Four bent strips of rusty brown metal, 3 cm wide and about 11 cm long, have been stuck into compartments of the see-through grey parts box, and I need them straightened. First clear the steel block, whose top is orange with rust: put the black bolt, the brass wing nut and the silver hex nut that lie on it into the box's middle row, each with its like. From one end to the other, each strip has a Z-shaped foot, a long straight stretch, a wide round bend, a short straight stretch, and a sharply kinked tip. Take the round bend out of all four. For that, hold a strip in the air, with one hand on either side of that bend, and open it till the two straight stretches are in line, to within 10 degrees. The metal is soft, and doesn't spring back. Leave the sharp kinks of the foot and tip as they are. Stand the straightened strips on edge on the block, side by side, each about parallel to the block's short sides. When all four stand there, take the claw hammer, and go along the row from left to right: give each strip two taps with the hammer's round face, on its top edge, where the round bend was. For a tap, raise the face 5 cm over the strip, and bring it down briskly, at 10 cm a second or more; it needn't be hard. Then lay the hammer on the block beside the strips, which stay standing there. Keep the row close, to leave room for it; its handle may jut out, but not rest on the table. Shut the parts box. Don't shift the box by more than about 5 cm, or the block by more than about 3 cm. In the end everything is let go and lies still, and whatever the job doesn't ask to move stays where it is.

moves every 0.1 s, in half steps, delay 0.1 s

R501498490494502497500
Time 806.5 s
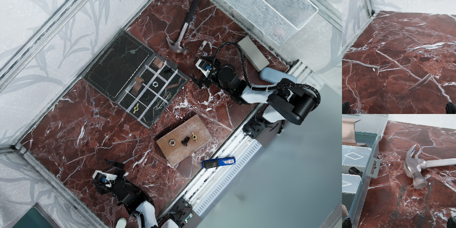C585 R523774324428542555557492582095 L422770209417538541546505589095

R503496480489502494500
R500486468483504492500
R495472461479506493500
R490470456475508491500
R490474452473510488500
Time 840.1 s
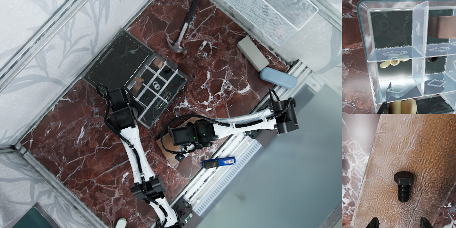C585 R518766244489598485419500559040 L459763273503598521562482576019

L498496502
L498496502
L500496502
L500496502
L500496502
L500496502
L500496502
L500496502
L500496502
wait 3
R496512501500502500500 L501510504
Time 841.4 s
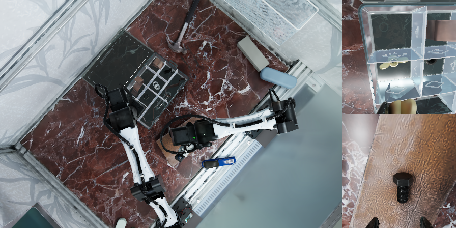C585 R518766244489598485419500559040 L458763274503598522561481577019

R490524501500504500500 L503524506501500496490
R486542498 L505546511
R486554498500506500500 L507560511
R494548499 L505552511
R500544500 L502548512
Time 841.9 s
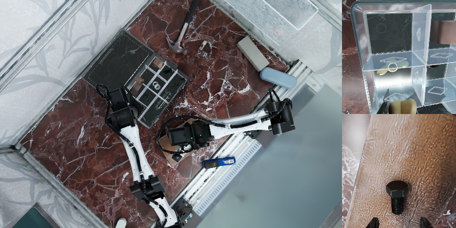C585 R515770243488598485420500560040 L459768275504597522561480577019

R500538498 L504546515
R502538498 L505550511
R504534499 L507550507
R506528499 L507548507494500497490
R508522499 L510550503492500497490
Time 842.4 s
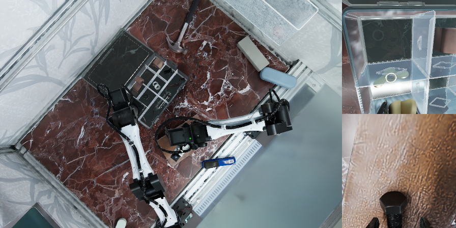C585 R514775243487598485421499561040 L458772277503597525561479577019

R510520499 L510550503492500497490
R512522500 L508548503494500497490
R512520502 L508540501
R514520502 L508540499494502497490
R514518502501500494500 L510540497492502497490
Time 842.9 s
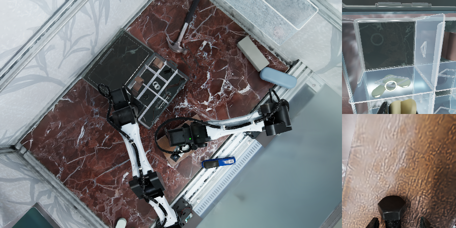C585 R513776242486598485421498561040 L458775277503597524560479577019

R514518502501500494500 L510538497492502497490
R514516502 L511536495492502497490
R514514502 L511534495492502497490
R512512502 L509534495492500497490
R508508501 L511534495492502497490
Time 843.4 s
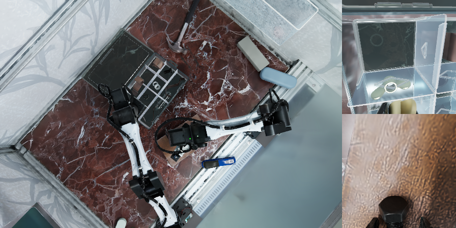C585 R514777243488598485421500561040 L458776278503597524560479577019

R504504501 L511534495492502497490
L509534495492502497490
L509532495492502497490
L509532495492500497490
L509532495492500497490
L509532495492500497490
L509532495492502497490
L509532495492502497490
L509530495492502497490
L509530495492500497490
L509530495492500497490
L509532495492502497490
L513516492492502497490
L518502488492502497490
L518500488492500497490
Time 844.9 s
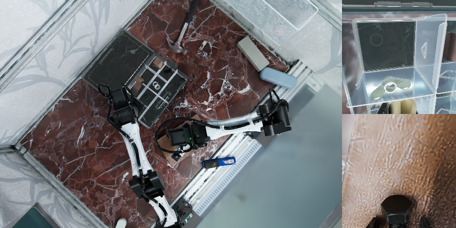C585 R515778243489598485421500561040 L458776278504597524560478577019

L513500490494500497490
L507500491
L501496492
L501496494
L498494500
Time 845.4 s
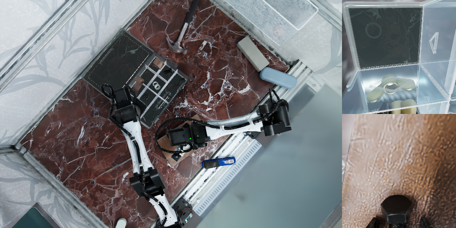C585 R515778243489598485421500561040 L460780276506598520560481577019

L498492502
L496486503
L498482502
L497476504
L498476502
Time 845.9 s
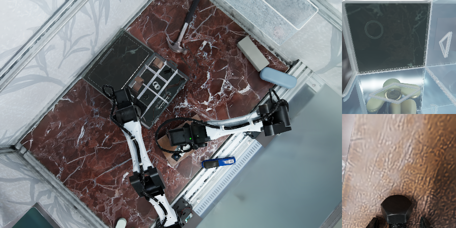C585 R515778243489598485421500561040 L460783276506598519560481578019

L498474502
L496474501
L496474501
L498476502
L498476502
L498476502
L498478502
L498482500
L500490500
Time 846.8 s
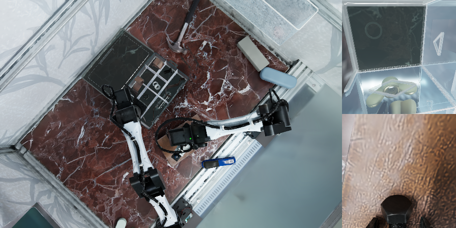C585 R515778243489598485421500561040 L460781276505598521560480577019

hold
L500504498
L500504498
L500504498
hold
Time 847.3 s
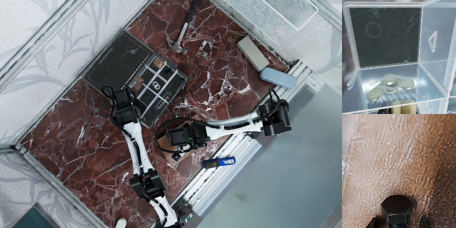C585 R515778243489598485421500561040 L460780276505597522560480577019

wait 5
R500500500500500500461 L498504500500500500514
R500500500500500500461 L498504500500500500507
R500500500500500500483 L500504500500500500506
R498500500502500500486
R498500500502500500486
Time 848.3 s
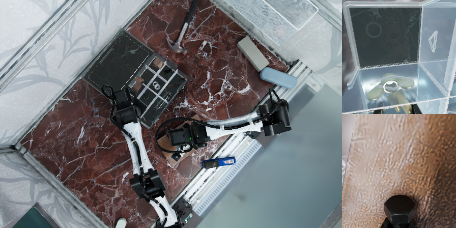C585 R515778243489598485421500561015 L460780276505597522560480577026

R498500500500500500486
hold
R500488500 L500490498498502500500
R502476500 L499478494
R504448515500504498490 L498448488
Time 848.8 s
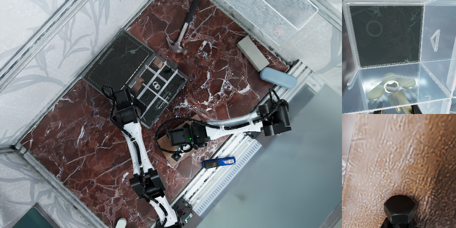C585 R515778243489598485421501561015 L460780276505598521560480578026

R504418529498508500490 L496420481
R499412552494518503490 L498410484
R498418574491526505490 L496410483504504503500
R502428587489530505490 L494420483504506503500
R497442586490532503490 L494440485502512500500
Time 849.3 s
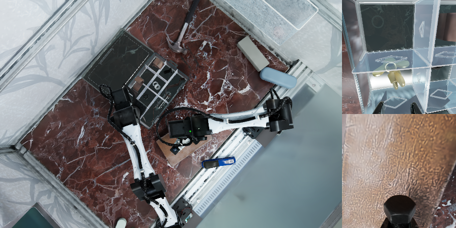C585 R516770251490598485427503568015 L461770274505598521560480577026

R493450584487532504490 L493454489502516500500
R489454583487532506490 L495464491504520499500
R485458583489534507490 L501478492502524498500
R479460582489534505490 L505486495502528500500
R476464577491534505490 L504486499504530501500
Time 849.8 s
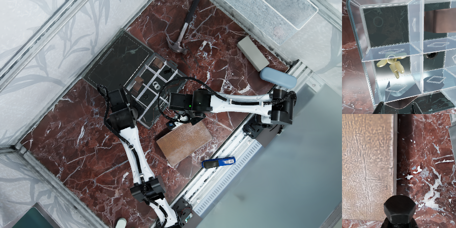C585 R514765269486598483445507583015 L460764273507597521566480572026

R471476579492534501490 L514488500506532503500
R473488579492536499490 L522492501504532503500
R474490577492536499490 L526494499504532503500
R469488579492538499490 L526492499503532504500
R465486580492538499490 L531492498505534505500
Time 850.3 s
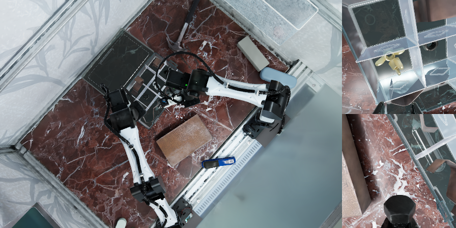C585 R509763285482597484466510594015 L461765272509598519577481561026

R466488574494536499490 L528488502505534505500
R468492574494538497490 L526488501505534507500
R470492575497540496490 L524490505505534509500
R470492571497538496490 L524492503503532508500
R475492569499538494490 L529494506503532510500
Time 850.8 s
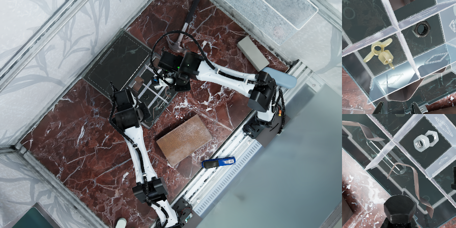C585 R501764300480597486489512599015 L466767271511598517587482547026

R481494564501536494490 L531494508502530512500
R484492558503532494490 L531496508500528512500
R489494551503528494490 L527494508500524512500
R495492540503522494490 L515490506503518510500
R497492534503522494490 L511492506501518510500
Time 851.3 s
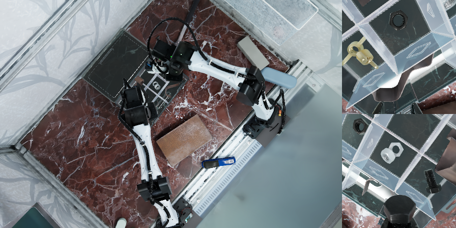C585 R495765310481598489508513599015 L473768272509599514593486533026

R500490530503524494490 L511494506501518510500
R500490532505524495490 L515494508499520510500
R499490534505524495490 L519494509499520510500
R499492534505524495490 L519494509499520510500
R502492531504520497490 L513502506497516508500
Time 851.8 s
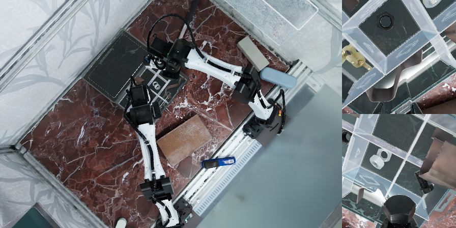C585 R493765313483598492520512597015 L476767273506599514597490524026

R504492527505530493490 L508504503492524513488
R505490523507542491490 L502506502489532519488
R503490521510552487490 L500510502487536520493
R508492519510556485490 L501518496485536520500
R506492513510552485490 L499520492486526514500
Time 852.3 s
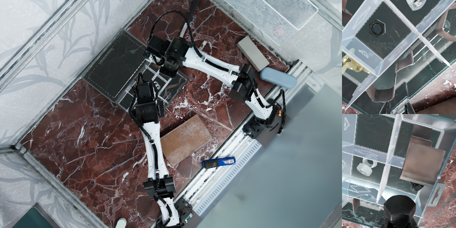C585 R493765316487599498541508591015 L478765274500599513599498510014

R507492507510546485490 L497518494488518511500
R507492507510532489490 L496516497491510507500
R507490507507522493490 L496516499493508505500
R509490509507512495490 L498516498494506503500
R505490511506508497490 L500516498494506503500
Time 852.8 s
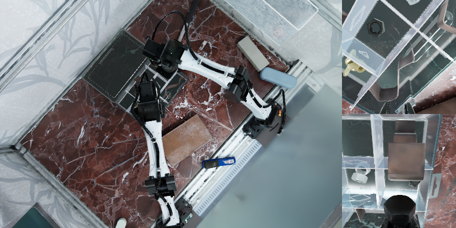C585 R493765316494600502559502580015 L478765274497599510600503503014

R503490510506504499490 L500514498494504503500
R503492508 L502510500
R501492506
R501494504
R500494502
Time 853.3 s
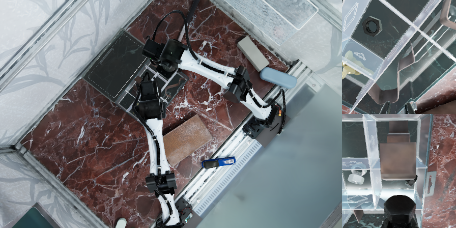C585 R494765317495600504561500579015 L478768274496600507600504500014

R500496502
hold
R498496500
hold
hold
hold
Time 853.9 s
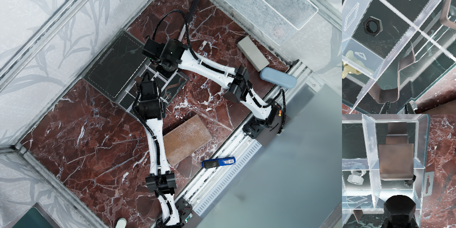C585 R494764317495600505562499579015 L478768274495600507600505500014

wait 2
R500508498 L501506494494498497500
R500518498 L502512488486498496500
R505534495 L501522492480496495500
R507542493502500498490 L501534492474496495500
R503540492 L502546484476496495500
